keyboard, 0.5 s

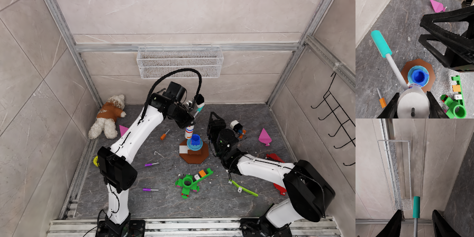R 161 631 533, -11 1 99, 1 100 0, 42. L 58 621 507, 55 78 29, 46 1 -89, 36. Camera 897, 0 77 64, 100 0 0

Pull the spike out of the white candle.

R> x1 L> d7 f11 w1 e3 x14
